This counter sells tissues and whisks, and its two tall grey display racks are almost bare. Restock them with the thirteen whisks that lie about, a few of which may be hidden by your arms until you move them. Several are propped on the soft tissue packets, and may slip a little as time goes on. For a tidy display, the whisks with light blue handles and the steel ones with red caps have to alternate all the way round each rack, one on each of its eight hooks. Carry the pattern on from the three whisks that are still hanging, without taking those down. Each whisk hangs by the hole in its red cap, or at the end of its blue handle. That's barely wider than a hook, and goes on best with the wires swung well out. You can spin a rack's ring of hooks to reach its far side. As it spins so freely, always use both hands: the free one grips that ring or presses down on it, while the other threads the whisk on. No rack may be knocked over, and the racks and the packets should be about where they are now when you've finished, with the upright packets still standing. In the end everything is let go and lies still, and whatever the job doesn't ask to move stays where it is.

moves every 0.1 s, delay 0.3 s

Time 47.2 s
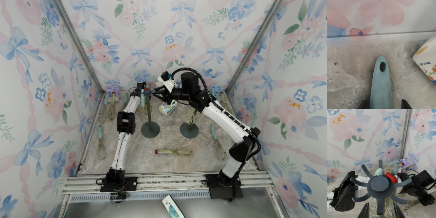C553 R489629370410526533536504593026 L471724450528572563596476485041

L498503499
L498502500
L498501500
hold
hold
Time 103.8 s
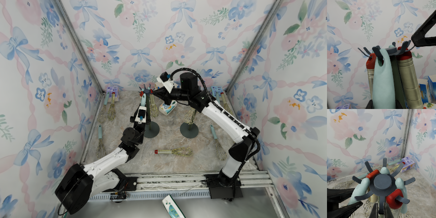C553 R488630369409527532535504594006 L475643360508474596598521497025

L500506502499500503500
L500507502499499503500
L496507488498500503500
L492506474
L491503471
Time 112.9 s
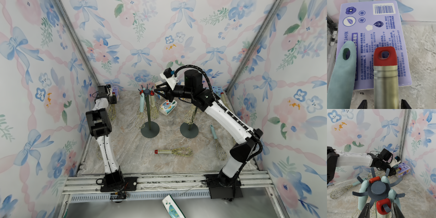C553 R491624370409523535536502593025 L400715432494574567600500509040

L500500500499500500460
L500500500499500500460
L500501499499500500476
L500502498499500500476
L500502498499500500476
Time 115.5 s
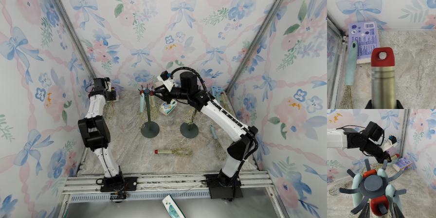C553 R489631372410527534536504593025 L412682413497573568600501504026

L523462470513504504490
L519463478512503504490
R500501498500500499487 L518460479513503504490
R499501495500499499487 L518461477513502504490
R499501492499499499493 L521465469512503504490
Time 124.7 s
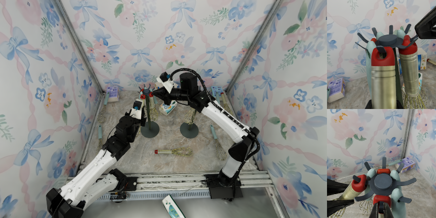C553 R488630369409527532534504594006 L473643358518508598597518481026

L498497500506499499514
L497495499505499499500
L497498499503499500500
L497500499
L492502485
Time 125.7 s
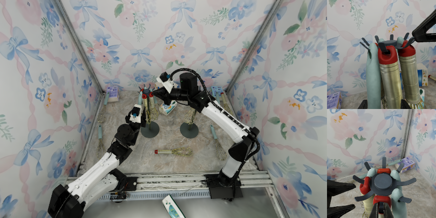C553 R488630369409527532534504594006 L473643358519490598597515483040

L465536492480492500500
L463542500476492499500
L468540504477494499500
R500500501500500500514 L470537503476496497500
R500500500500500500508 L472531500478497495500
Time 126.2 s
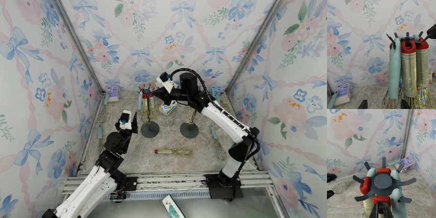C553 R488630369409527532535504594006 L460643348511494599599511490040

R500500500500500500505 L475525498480498495500
R499491502504499502500 L476526498480498494500
R498486502506499504500 L475529499479498494500
R498485502507499504500 L477527499480498494500
R497486502506499504500 L477526498481498494500
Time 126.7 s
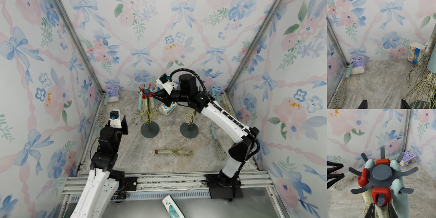C553 R489634369411532532536508593014 L444655350498519598600508501040

R498488501505499503500 L476525498481498494500
R499492501504499502500 L477521498483498495500
R500494500503499501500 L476521498483498495500
R500496499 L476521498482498496500
R500498499 L476519498484498496500
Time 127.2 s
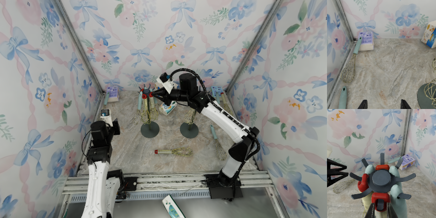C553 R488632369410529533536506593013 L430665351491542590600502510040

R500498499 L475518499484498497500
L473520499483497496500
L474518499484497497500
L473518498483496497500
L472519498482496497500
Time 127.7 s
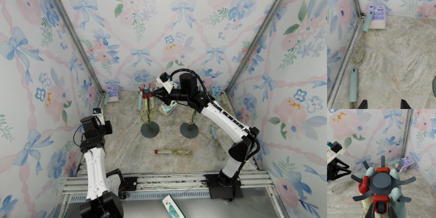C553 R488631369410527533535504594013 L418674352488560579599498517040

L473518498483496497500
R498501498 L472523497483495497500
R497502496499499500500 L472526495483495497500
R496502496 L470528496483494498500
R495502494499498500500 L476532497486495499500
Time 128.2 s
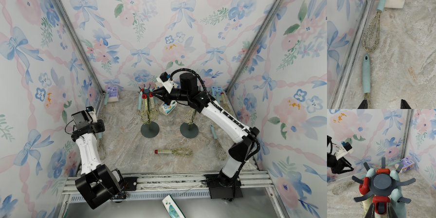C553 R488630369409527533535504594013 L404684354486577563597497525040

R494502493 L484532498489497500500
R493502493 L490529498493498500500
R493502493 L491526499495498501500
R494502494 L493523498496498500500
R494502495499498499505 L494519499497498501500
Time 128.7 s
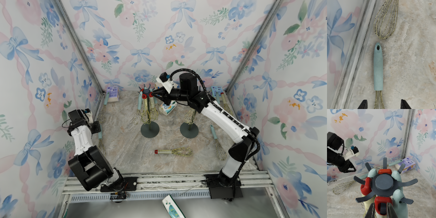C553 R487630369409527532534504594013 L394696354486586549595498530040

R495502495499499499505 L496516499
R495502496 L497515498
R494507496 L498514498
R494508496498499499500 L498514498
R495508497 L499514497497499499500
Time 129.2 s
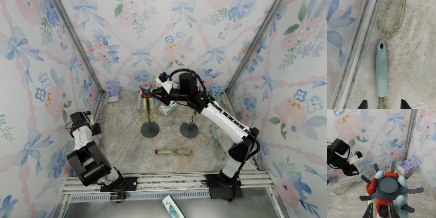C553 R486629367409526531533504594017 L393702355485587547595499531040

R495508498 L499514497497499499500
R495508498 L500512496497499499500
R495508498 L500509496497499499500
R496508499 L500507496497499500500
R496508499 L500506496497499499500
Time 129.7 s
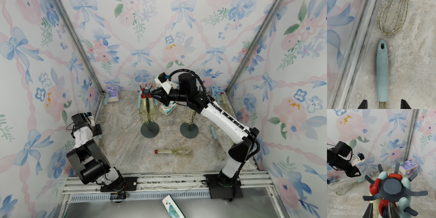C553 R486629366408526530532504595017 L392706355485587547595499532040

R497508500 L500506495497499499500
R497508500 L501507495496499499500
R498508501 L501506495497499499500
R499507502 L501505495497500499500
R499506502 L502503496
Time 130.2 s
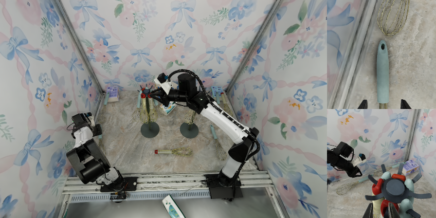C553 R485629365408526529531504595017 L392707355485587547595500532040

R500504502 L502502497
R500503502 L501501498
R499503501
hold
hold
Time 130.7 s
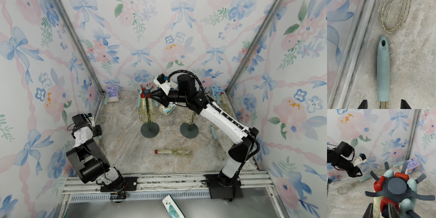C553 R485630365408527529531505595017 L392708355485588545595500532040

hold
hold
hold
hold
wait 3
R504491497502499501500 L498509507499500500500
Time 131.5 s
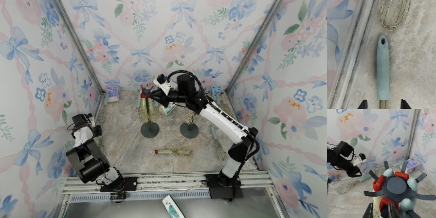C553 R484630365408527529532505595017 L392708354485588544595500532040

R507483493503499502500 L496519513496500499500
R510475490504500503500 L494527518495500499500
R513468487506500505500 L493527522496500500500
R513468487506500504500 L494521522
R512470488505500504500 L494517521501500502500
R513476497504501503508 L495512517
R513482504504502502508 L496508515502499502500
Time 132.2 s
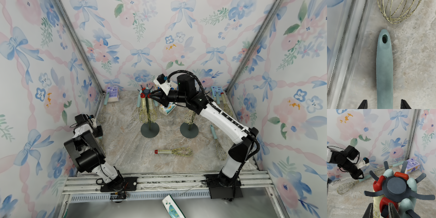C553 R485629365408526529532504595017 L390719357489593536595499531040

R515483508503503502505 L498505513503499502500
R514483507503503502500 L499502511503499502500
R514483509503503502500 L499501510503499501500
R513483509503503502500 L500502508
R512484509503503502500 L501504507
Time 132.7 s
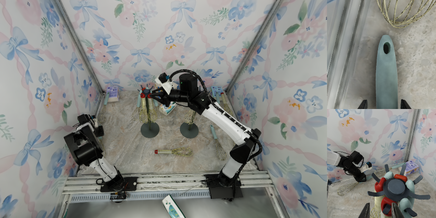C553 R486627365408525530532504595025 L389725360489593535595499531040

R512486510503503502500 L501505507
R511488511502503501500 L501505507
R510489511502503501500 L501504507
R509489508502502501500 L502503506
R508491505 L502501505
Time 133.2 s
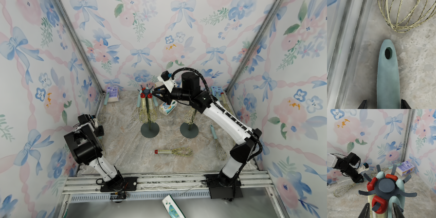C553 R488626367409524533535503594025 L388726361488592536595500531040

R507491504 L503500505
R506491504 L503500504
R506491504 L503501504
R506492503 L503501503
R504496501 L502501502
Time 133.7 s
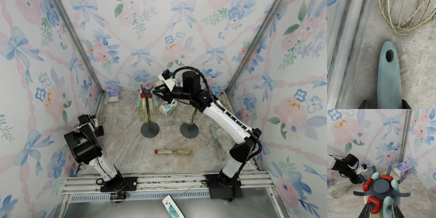C553 R489625369409523534536503593025 L388727362488592537595500531040

R501500499
R500501498 L501502498
R500500498 L500502498
R499499498 L501502498
R500499498 L501502498
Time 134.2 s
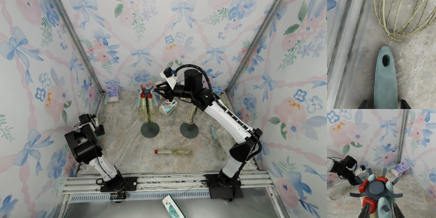C553 R491623371409523536537502593025 L388727363488592538595499532040

L501501498
hold
hold
hold
L500500500500500500461
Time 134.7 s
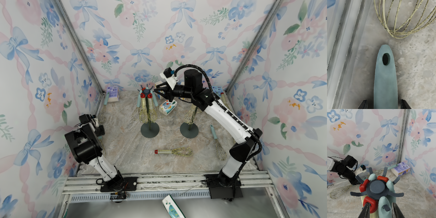C553 R491624370409523535537502593025 L389727363488592538595499532040

L500500500500500500461
L500500500500500500477
L500500500500500500477
L500500500500500500477
R498503502 L501485498
R497507504499500499500 L502470497
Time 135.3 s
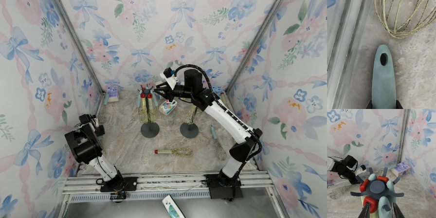C553 R491624370409523535537502593025 L389727363488592538595500532024

R497507504 L502469497
R496510505 L501456498
R496513507498500499500 L501448500
R495516508 L502443498
R494518510497501498500 L506441497503502501490
R494521511497501497500 L511443494504503500490
R494521512497501497500 L516446492504504499490
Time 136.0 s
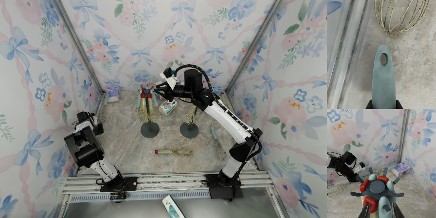C553 R491624370409523535537502593025 L390720361489593536595499532024

R495516510497501498500 L523448492506506498490
R497512508 L527448493509508498490
R498509506 L530449493511509498490
R499508506 L533451493512510498490
R499508506 L536453494513512498490
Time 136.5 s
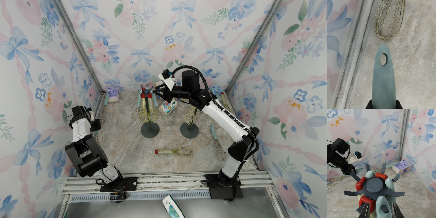C553 R489628372410525535537503593025 L393700359489591540595499530024

R498508506 L538456494514513497490
R498507506 L540458492514513497490
R499506505 L541461491514513496490
R500502503 L542462491514513496490
R501498502 L530473494510510497490
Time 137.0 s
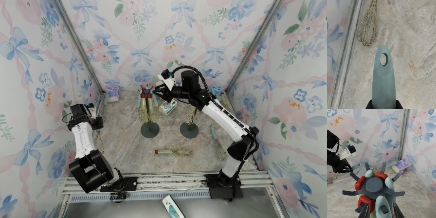C553 R489629372410526534537504593025 L404684357494584554598494520024

R501498499501500500487 L530472494510510497490
R501498496501500500488 L532471493511511497490
R500498494501500500493 L538464492514512497490
R500498494 L530469493512510498490
R500497492 L531469493512510498490
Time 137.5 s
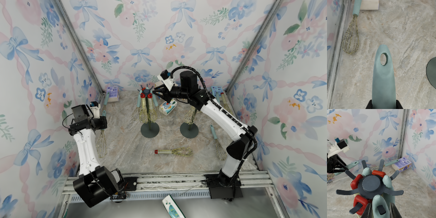C553 R489630373410527534537504593017 L416674355503577564599490508024

R500495491501499501500 L532469493511510497490
R500495489 L538464492513511496490
R501493489 L528468493512509497490
R500490488501498501500 L528465493513508497490
R500487485502498501500 L530463493513509497490
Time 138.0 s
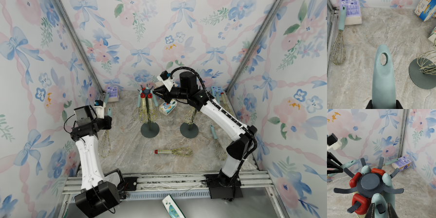C553 R489632374410528534537505593014 L427664353511569572599489495024

R499486484502498501500 L536457492515511497490
R499486484502498501500 L527461493514509497490
R500486485502498501500 L527458494515508497490
R501486486 L530456494516509497490
R502486487 L536450493519510497490
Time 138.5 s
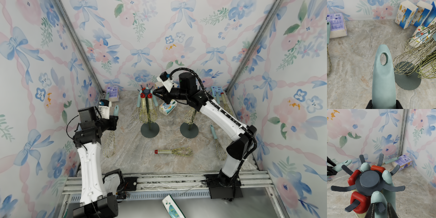C553 R488633374410529534537505593014 L437658350520562576598488484024

R502486487 L536445493521510498490
R502486487 L535443494522509498490
R502487488 L532445496521508497490
R501490490 L530450500519506497490
R500495494 L526455503518504497490
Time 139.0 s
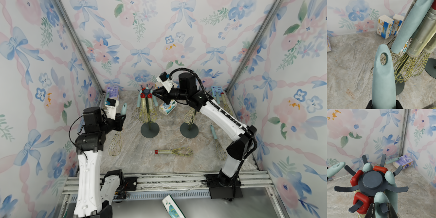C553 R488633372410529534537505593014 L451647347534550579594487468024

L522459504517502497490
R499504502 L516462505516500497490
R499505502 L509466505514499498490
R499504503499500500486 L505472508512498498490
R499504503499500500486 L504476509510498498490
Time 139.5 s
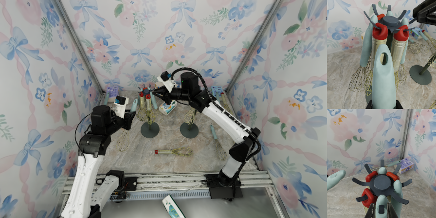C553 R489629369409526533535504593014 L464639347544541580589490456024

R500504503500500500495 L505478508509498498490
R500504504500501500495 L505480507509498498490
R500504504500501500495 L504480507509498497490
R499504503 L503481507509498497490
R499504503 L503483506508499497490
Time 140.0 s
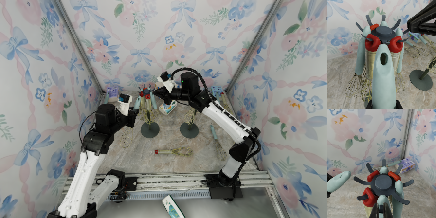C553 R488629369409527532535504594006 L468637349545537581589492455024

R499504503 L502484504507499498490
R500505502 L500484502507499498490
R500505501 L500484502506499498490
R500505500 L500484501506500498490
R500505500 L500484501506500498490
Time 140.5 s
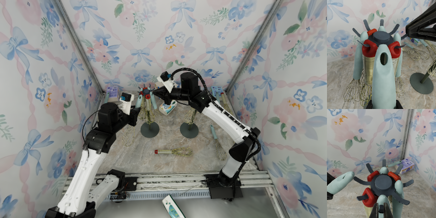C553 R488629369409526533535504594006 L470637351544535582589493455024

R500504499 L500485500506500498490
R501504499 L500487500505500498490
R501504499 L500490499504500499490
R501504500 L500493498
R500504499 L499495498
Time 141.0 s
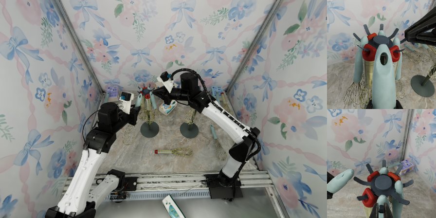C553 R488629369409525533535503594006 L470635352544533583589493456024

R500504499 L500497498
R500504499 L500498499
R501504500
R501504500
R501504500
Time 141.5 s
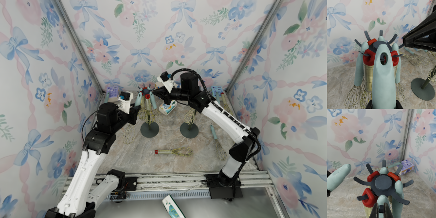C553 R488629369409525533535503594006 L470633352544530585589494455024

R500504499
R500503499
R500504499
R501503500
R501504500
R500501500 L501504501
R500499499 L502506502498500501490
L503508504497500501490
L503511506496500501490
L502512507495500501490
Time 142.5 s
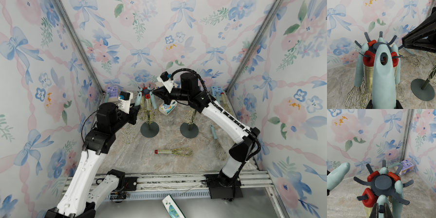C553 R488629369409525533535503594006 L470632352545529585589494455024

L502512507496500501490
L501510505496500501490
L501510505496500501490
L502511506496500501490
L502512506496500501490
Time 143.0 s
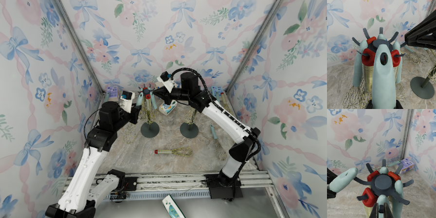C553 R488629369409526533535503594006 L471635353545532583589493455024

L501510504497500501490
L500507502
L500506501
L500506501
L500506501
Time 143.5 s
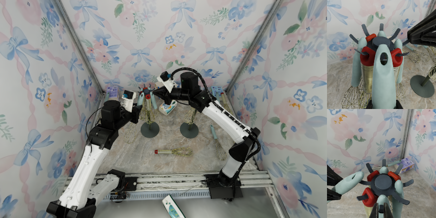C553 R488629369409527533535504594006 L472637355545535582589493455024

L500506501
L500506501
L500506501
L500505501
L500505501
L500504500
L500503500
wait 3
L500502502505502498490
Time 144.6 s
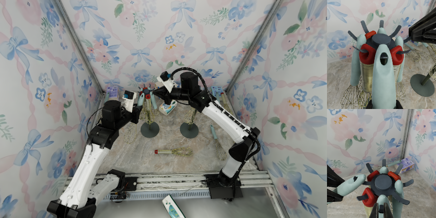C553 R488629369409527533535504594006 L472638355545536582589492455024

L501504505510503496490
L502503508516504493490
L502499509520505492490
L504499510522504491490
L505499511523503490490
L505499510522502490490
L505498510520502490490
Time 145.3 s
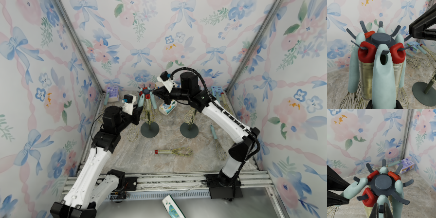C553 R488629369409526533535504594006 L472641357549521585587494451024

L504496507514502493517
L502495504508502495517
L501494500504502497515
L501491498503502497500
L500493498502501498500
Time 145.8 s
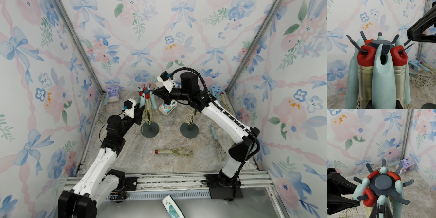C553 R488629369409526533535504594006 L473644361551496586586499449032

L500496499
R501500499 L493497486
R501500498 L485498474
R502500498 L482488467498500502500
R502500497 L484481467493499505500
